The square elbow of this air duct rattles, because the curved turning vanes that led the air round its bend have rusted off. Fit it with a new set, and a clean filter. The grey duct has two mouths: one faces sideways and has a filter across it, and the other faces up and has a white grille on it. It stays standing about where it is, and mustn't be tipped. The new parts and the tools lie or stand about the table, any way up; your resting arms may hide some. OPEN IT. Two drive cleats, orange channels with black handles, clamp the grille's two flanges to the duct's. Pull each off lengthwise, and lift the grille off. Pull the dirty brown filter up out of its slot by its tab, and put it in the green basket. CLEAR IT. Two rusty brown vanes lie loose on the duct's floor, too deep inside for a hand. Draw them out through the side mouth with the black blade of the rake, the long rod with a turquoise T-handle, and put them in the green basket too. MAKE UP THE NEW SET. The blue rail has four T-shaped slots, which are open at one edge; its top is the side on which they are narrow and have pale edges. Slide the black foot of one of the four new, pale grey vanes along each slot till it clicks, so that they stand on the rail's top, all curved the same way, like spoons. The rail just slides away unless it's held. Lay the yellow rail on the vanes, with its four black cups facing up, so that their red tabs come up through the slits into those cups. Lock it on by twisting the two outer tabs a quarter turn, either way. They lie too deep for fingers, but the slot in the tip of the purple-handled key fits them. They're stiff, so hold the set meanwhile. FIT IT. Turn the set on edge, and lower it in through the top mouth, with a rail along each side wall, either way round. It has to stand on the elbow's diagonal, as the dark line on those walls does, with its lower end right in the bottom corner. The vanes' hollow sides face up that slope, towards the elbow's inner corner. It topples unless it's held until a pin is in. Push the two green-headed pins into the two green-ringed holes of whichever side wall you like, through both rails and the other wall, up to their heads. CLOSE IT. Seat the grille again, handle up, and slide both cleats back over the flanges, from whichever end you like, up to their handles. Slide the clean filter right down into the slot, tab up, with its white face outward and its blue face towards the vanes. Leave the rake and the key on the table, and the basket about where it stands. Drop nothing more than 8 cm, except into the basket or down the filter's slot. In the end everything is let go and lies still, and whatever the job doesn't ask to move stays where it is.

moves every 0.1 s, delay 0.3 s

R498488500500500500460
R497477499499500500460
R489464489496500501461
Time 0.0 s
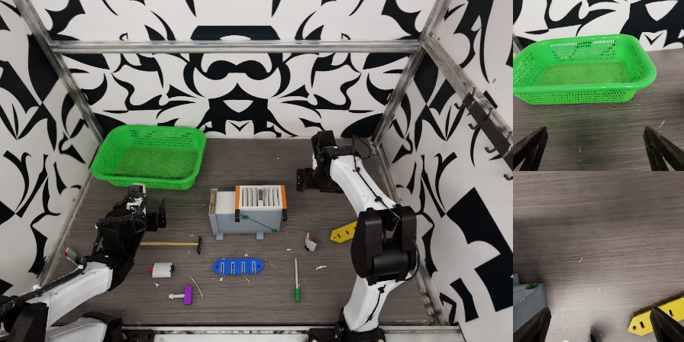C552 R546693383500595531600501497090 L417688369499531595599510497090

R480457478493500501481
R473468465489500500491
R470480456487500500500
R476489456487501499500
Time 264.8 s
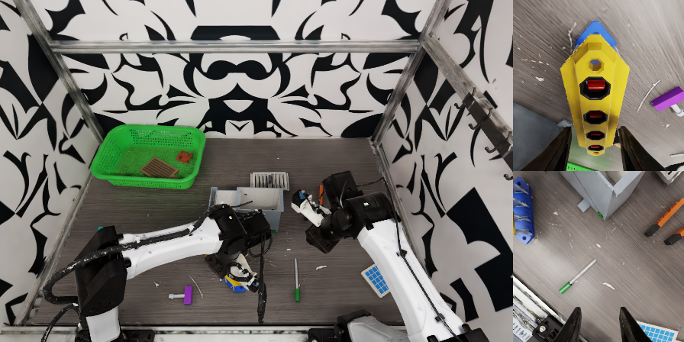C552 R536676333476594524570500571033 L476703326485598513432499427044

L476478519505491498500
L470481520506489498500
L466486519506487499500
L464488519505486499500
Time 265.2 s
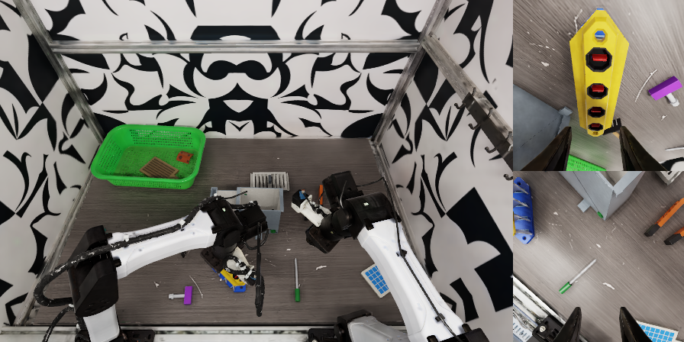C552 R536676333476594524570500571033 L472696330487598514437503423044

L462485523507484498500
L463484523508483497500
L466486520507484497500
R489501497498497501500 L465487520508484496500
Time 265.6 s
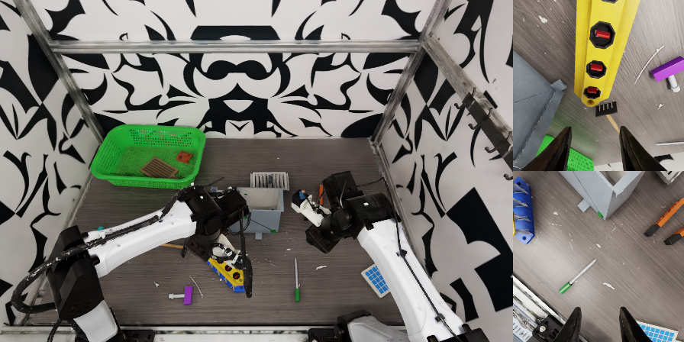C552 R536676333476594524570500571033 L462693335486598516447506415044

R478502493495493502500 L463487519508483496500
R475503492494493502500 L466488517508485497500
R468504494493491503500 L468487516508485496500
R462502496493490503500 L469488515508485496500
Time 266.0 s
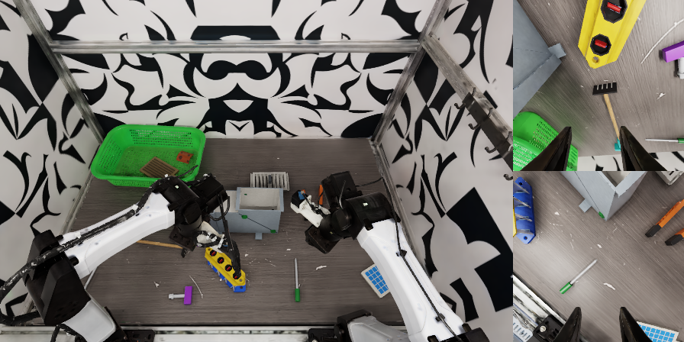C552 R534677332475594523569501573033 L452690340486597518461511409044

R455501497493488503500 L466489515508484496500
R452502498494488503500 L465488514509484497500
R452503498495488503500 L465488513509484497500
R452503498496488503500 L465488512509485497500
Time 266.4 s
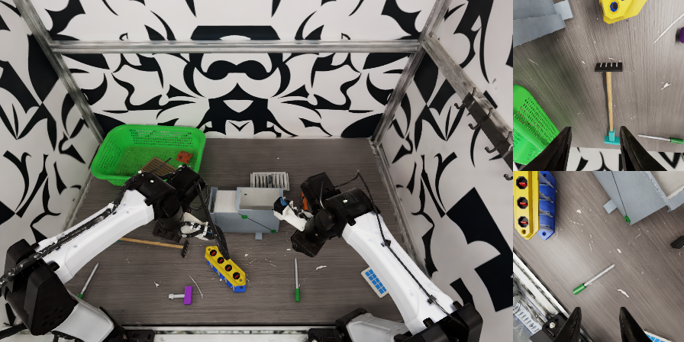C552 R524679329474596512559507580033 L441687344486597521476517404044

R465500501498492503500 L475490510507489498500
R465501501499492503500 L475490509508489498500
R462502500499492502500 L473490509508488498500
R453505498499489502500 L465488509509485497500
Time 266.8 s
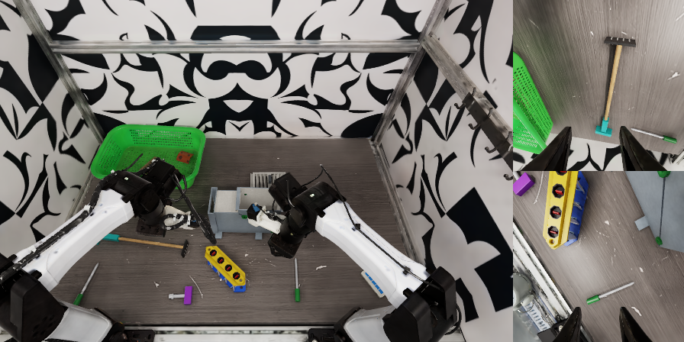C552 R511682327473596501546512588033 L429685347485596524492523403044

R464504500499492502500 L474489508508489498500
R465505499500493502500 L475489507509489498500
R462505497501492502500 L473489506509489498500
R454507494501489502500 L464488506510486498500
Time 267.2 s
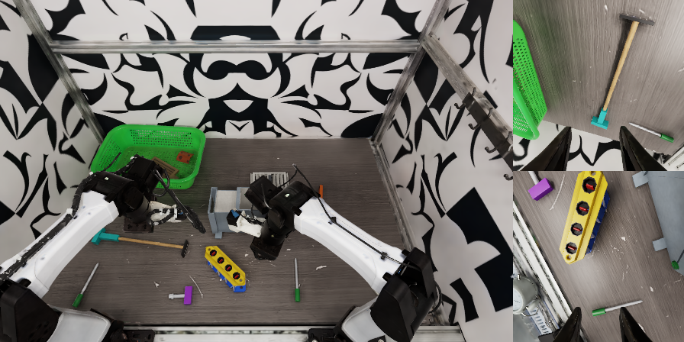C552 R498685325474597495535514593033 L419682348484595528506529404044

R465506498501492502500 L474488506509489498500
R467507499502493502500 L476488506509490499500
R464508497503493502500 L474489506509490500500
R455511493504490501500 L466487505509487500500
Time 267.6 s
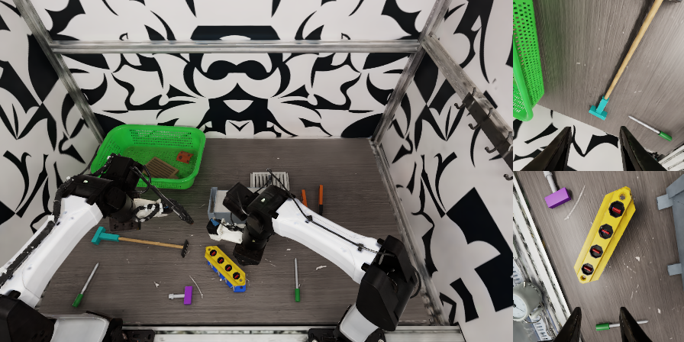C552 R489687322475597492526515595033 L411680348482593531517534407044

R465509497503493501500 L474488505508491500500
R466510498504494501500 L480489506508493501500
R465510498505494502500 L483490506507495502500
R458513494505492502500 L480489506507494503500
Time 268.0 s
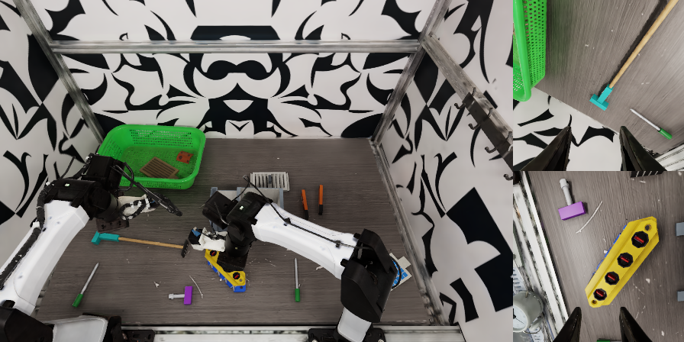C552 R478691318476597490515514598033 L401678348478592534530539413044

R466511495504494502500 L483490506506495503500
R467513496505494502500 L489492506505497502500
R465513496506494503500 L493493506504499502500
R457516493507493503500 L495493506504499502500
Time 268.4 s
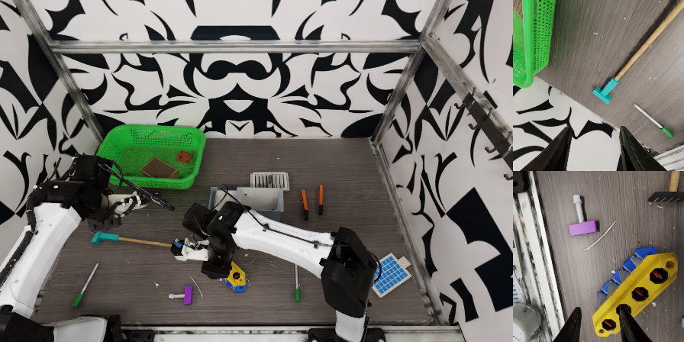C552 R468695314477597491507511599033 L397677349476590535534542416044

R465513495505495503500 L495493506504499502500
R468514497505496503500 L495493506504499501500
R470513499505497503500 L496493505504500501500
R468514498505497503500 L497494504503500501500
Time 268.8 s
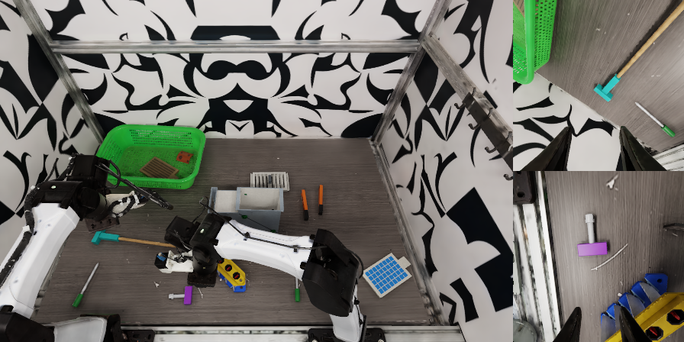C552 R460699311477597493500508600033 L397676349475590535534542416044

R469515496505497503500 L499495503
R475512498504498503500 L500496502
R479510502504499503500 L500497501
R481509504503500503500 L500497501
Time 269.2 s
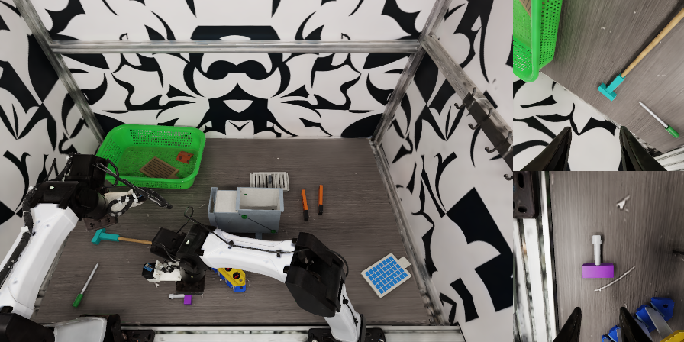C552 R452704308476597495495504600033 L396675350474589537534545417044

R483509503503500502500 L500497501
R484509502503500502500 L500498501
R485509501
R485508502
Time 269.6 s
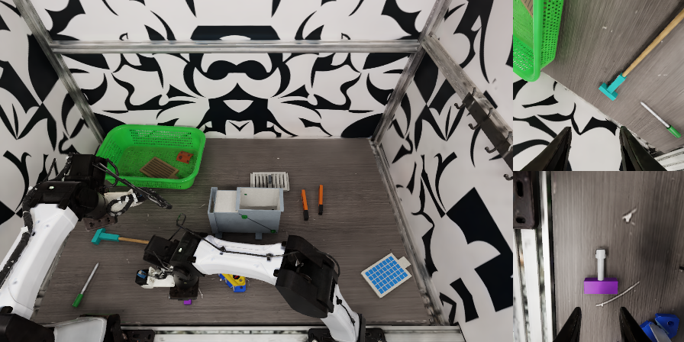C552 R449707308475597496493502600033 L395675350474589538533545417044

R486508503
R487507503
R489505503
R490503503
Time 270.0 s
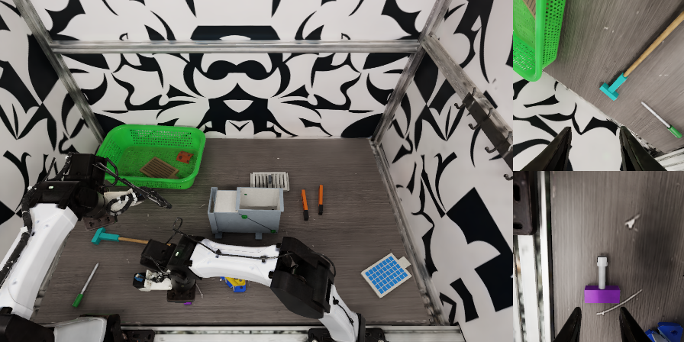C552 R447709307475597497493501600033 L395675350474589538533545417044

R491502503
R491503503
R493503502
R496502501
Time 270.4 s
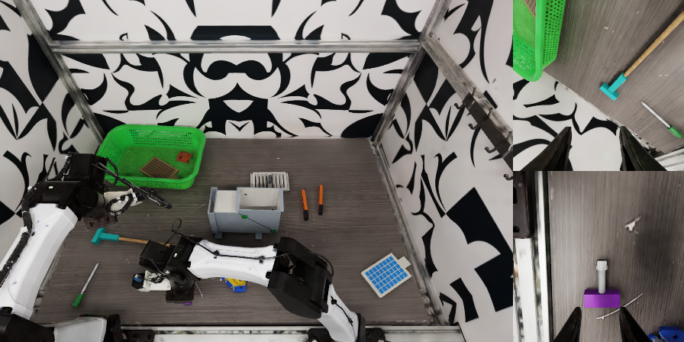C552 R446709307475597498493501600033 L395675350474589538533545417044

R498501501
hold
hold
hold
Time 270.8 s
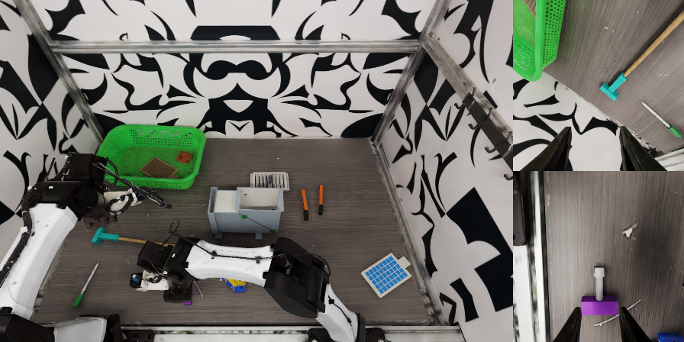C552 R445710307474597499493500600033 L395675350474589538534545417044

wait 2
R498509500500500499500
R497515499501499499500
R496520499
R497517498
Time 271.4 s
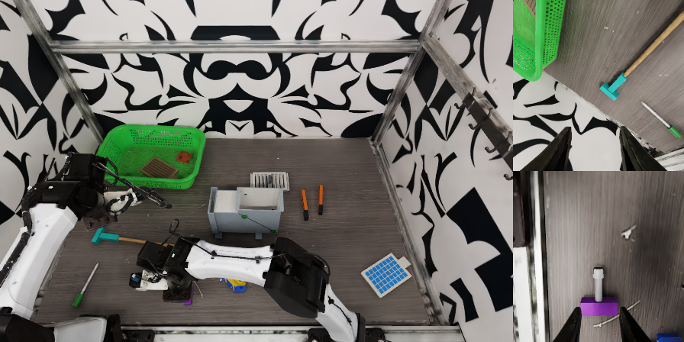C552 R444710308474596499493499600033 L395675350474589538534545417044

R499515498
R501515498
R503516498
R503517498
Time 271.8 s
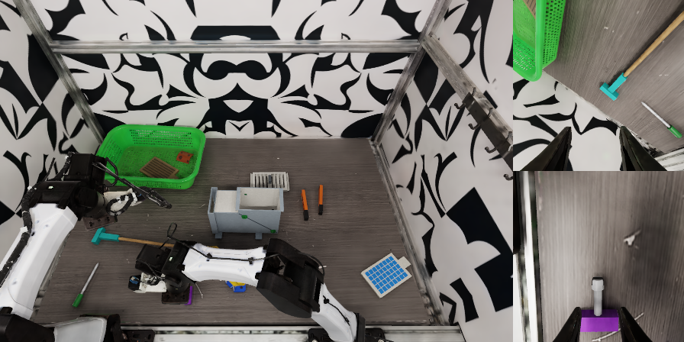C552 R442714308474596500493499600033 L395675350474589538534545417044

R504517497
R504516497
R505514497
R505511497
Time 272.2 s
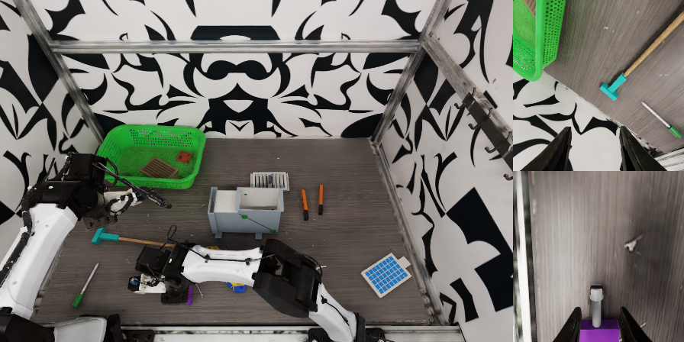C552 R441717308473596500493498600033 L395675350474589538534545417044

R505509498
R506508498
R506508497499500497500
R507508497499500497500
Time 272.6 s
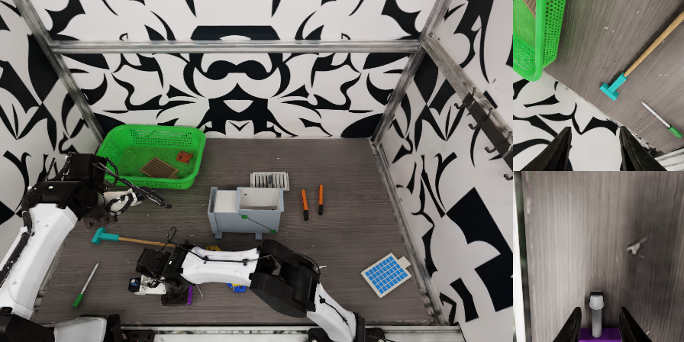C552 R441719308473596500493498600033 L395675350474589538534545417044

R507507497499500497500
R506506497
R505504498
R503503499
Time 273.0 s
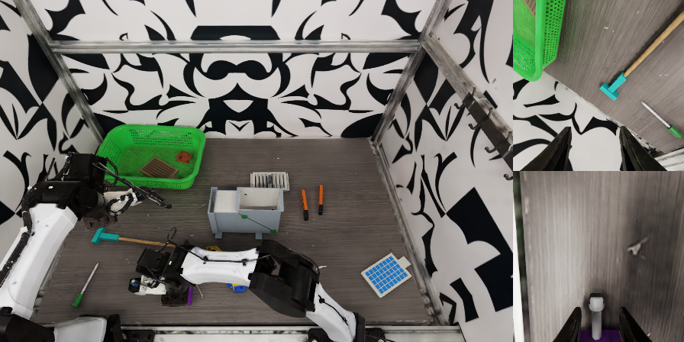C552 R441720308473596500493498600033 L395675350474589538534545417044

R503502499
R502501499
R502501499
hold
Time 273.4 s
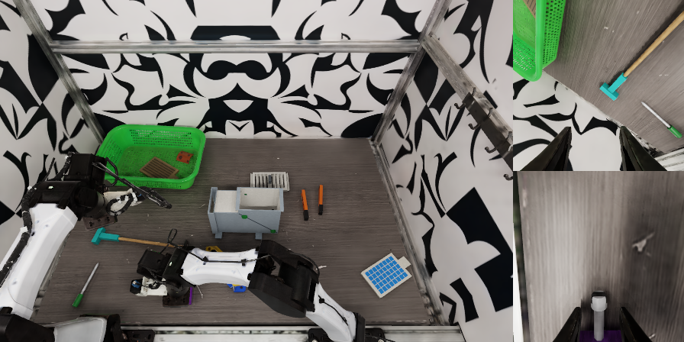C552 R442721307474597499493499600033 L395675350474589538534545417044

hold
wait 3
R500500500500499500467
R500500500500500500468
R500500500500500500488
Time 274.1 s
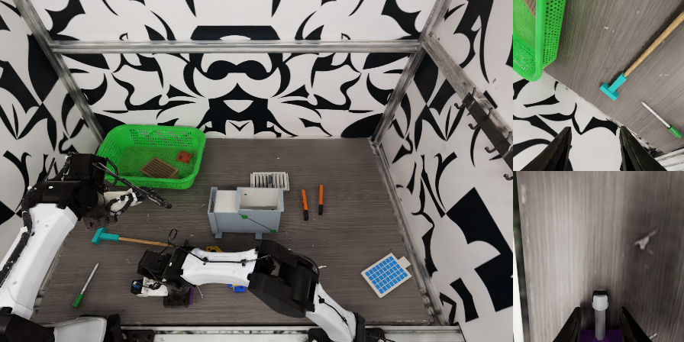C552 R442721307475597499493499600033 L395675350474589538534545417044

R500500500500500500493
R500500500500500500493
R500499500500500500493
hold
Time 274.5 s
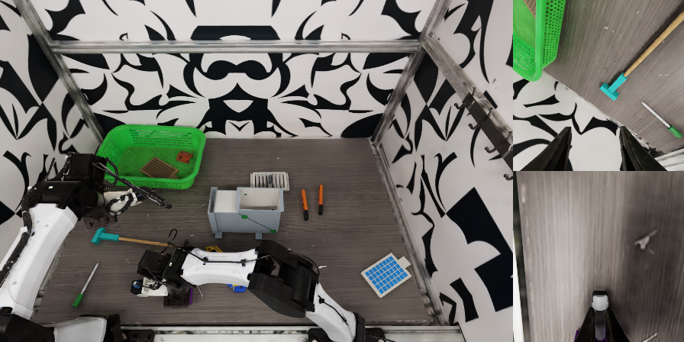C552 R442721307475597499493499600008 L395675350474589538534545417044

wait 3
R502495500498504502493 L500500500500500500522
R503490499495508503493 L500500500500500500522
R507486500491514505493 L500500500500500500512
R509482501488519507493
R509479501485521508493
R507476505485523510493
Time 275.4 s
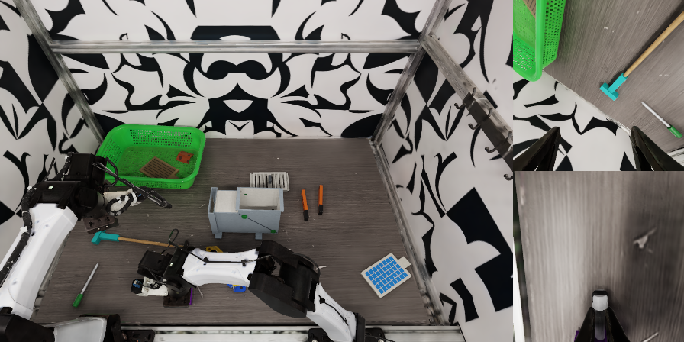C552 R442721307474597499496500600008 L395675350474589538534545417065

R503473508485524512493
R502470509486524513493
R499468510486524514493
R497465511487523515493
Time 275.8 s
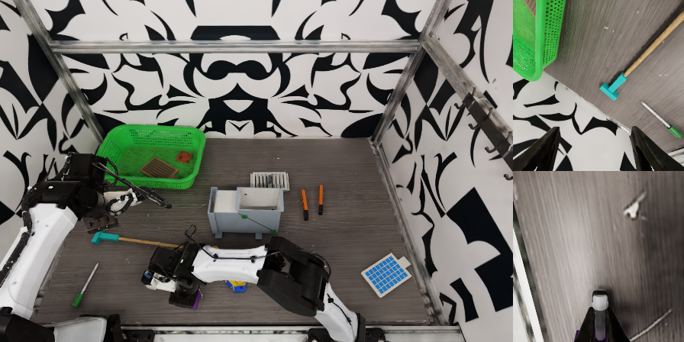C552 R448720306472596492518514597009 L395675350474589538534545417065

R496463512487523516493
R496463512487523516493
R497463512487523516493
R498464513486523516493
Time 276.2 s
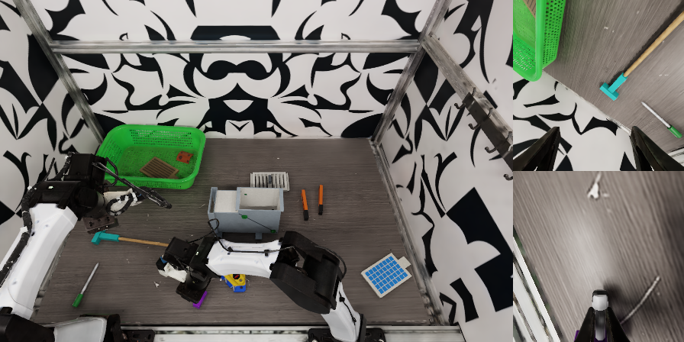C552 R452718308466593487537526589009 L395675350474589538534545417065

R499464513486522516493
R499463513486522516493
R500463513487521516493
R500462512487521517493
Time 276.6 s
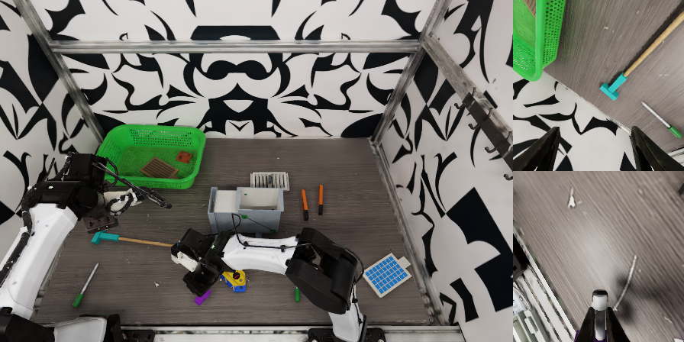C552 R455714310456589484554540574009 L395675350474589538534545417065

R501462513487521517493
R502462513486521517493
R503462514486520517493 L508488502500500499500
R503462514486520517493 L515476504500500497500
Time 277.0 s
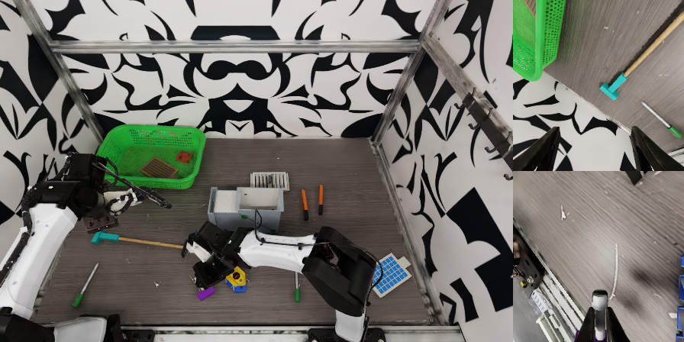C552 R459710313447583483566553553009 L395675350474589538534545417065

R503463512488518517493 L527471504500498496500
R502464511490515516493 L536478501498495495500
R501466510491513515493 L539488495495493495500
R501466511492513515493 L538496492494490496500
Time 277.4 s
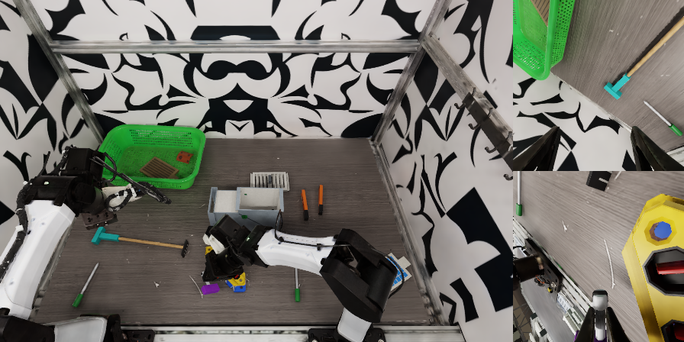C552 R464706315437576483571565529009 L397668352475588541534548419065

R503467510492513515493 L537500490496488498500
R504468510493512515493 L536503489497487499500
R504468510493511515493 L536505489499487500500
R504468510493511515493 L535505490502487501500
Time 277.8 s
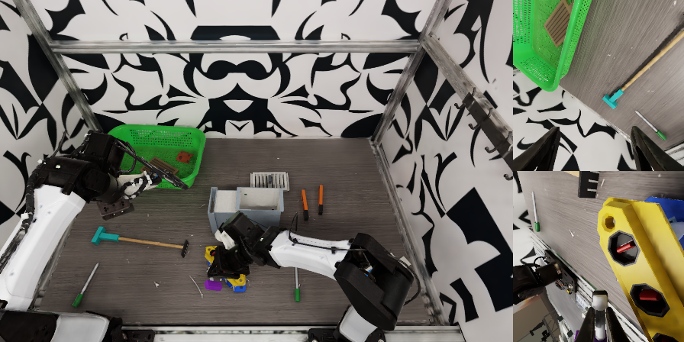C552 R467702317430570485569571509009 L411661353480589541537545419065

R505468510493511515493 L536505490503487501500
R506468509493511515493 L536505489505488501500
R506468509493511516493 L536505489506489502500
R506468509493511516493 L536505487507490502500
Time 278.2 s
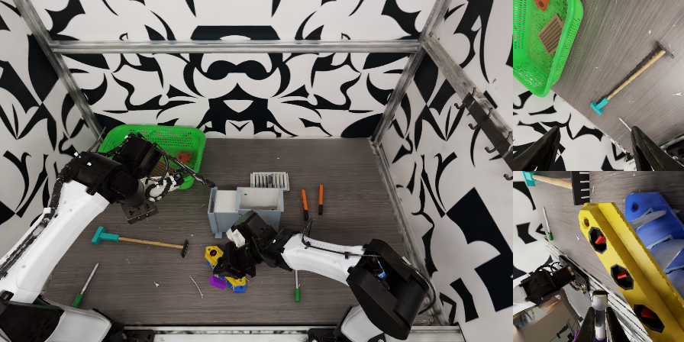C552 R471700318424564487565575492009 L426662350480590539543544421065

R502471508497507514493 L522503492506491502500
R502470508497507514493 L521503492507492502500
R504470508496507514493 L524503489509494502500
R509471508495509514493 L533504486510496502500
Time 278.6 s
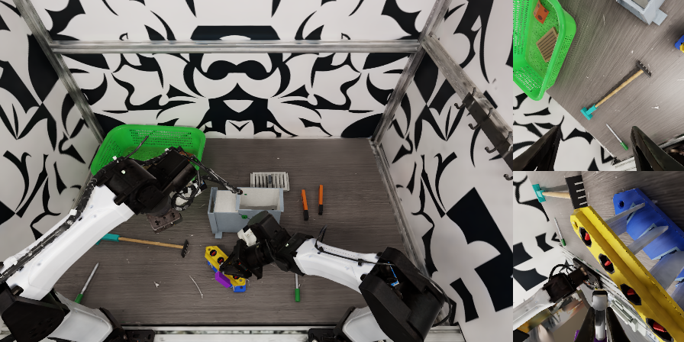C552 R476697319419558490558577475009 L440663345479588542546547425065

R505473507498507513493 L525505490508496502500
R505473506498506513493 L521505490509495501500
R506474506497507514493 L523504488510496500500
R510474508496508514493 L531504482512498500500
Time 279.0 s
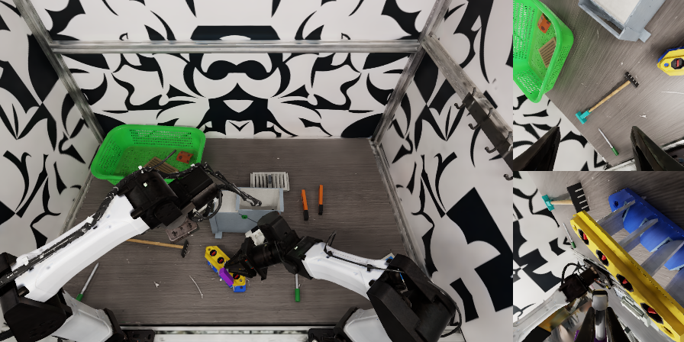C552 R479695320415552493550577461009 L451664340480585548547551428065

R508475507498508514493 L535508478512500500500
R505476508500506513493 L533509478513500500500
R503479507501505513493 L531508478513500499500
R501479508503503511493 L529509476514501498500
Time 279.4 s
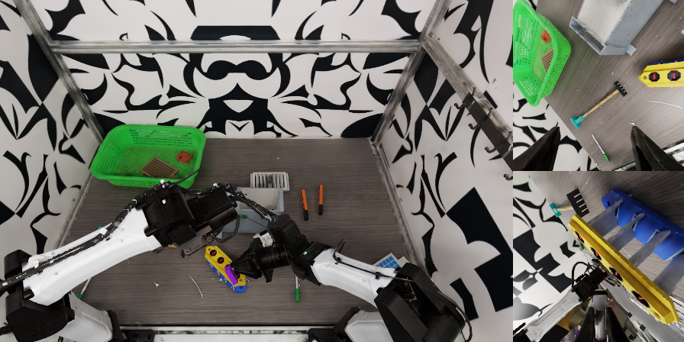C552 R483695320412547496543576451009 L459664335483582554548555432065

R499478507505502510493 L528510475514501497500
R497476507507500509493 L527511473514502497500
R497477506508500508493 L517508484511500498500
R498479505508500507493 L516509483512501498500
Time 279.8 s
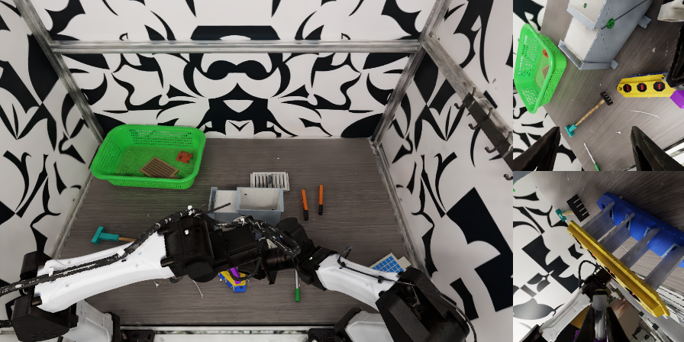C552 R485695321410543498536574443008 L472665324491577563547560435065

R498479505508500507493 L517510480513503498500
R498482505507499506493 L522511472514506497500
R499489503504499504493 L524515467515509497500
R499495502 L521516470516509497500
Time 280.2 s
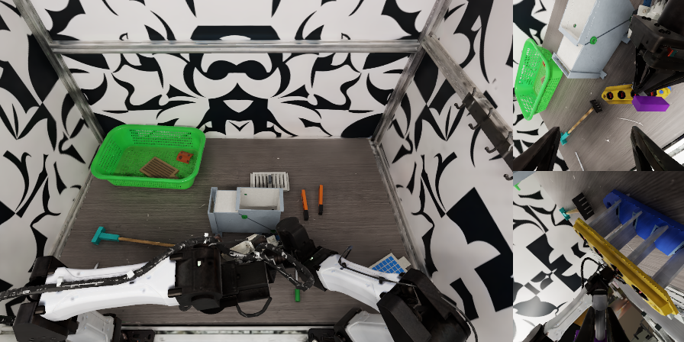C552 R484693321408540500534576445009 L478666317497573569548561437065

R499498501 L517516474516509497500
L510519487516508501500
L504521499515507504500
L499521506515506506500
